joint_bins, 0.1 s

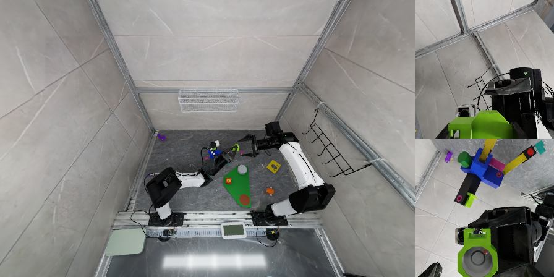R joints 6 86 90 -68 -59 91, 298 -130 332, 14 88 -46, -90 -8 -43, 78. L joints -54 99 50 66 -4 -67, 302 -93 318, 62 -73 28, -45 -3 89, 49. Camera -122 65 910, 65 -1 -76, -1 -100 0

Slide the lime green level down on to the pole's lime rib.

130 128 127 132 129 131 211 128 128 128 128 128 128 16
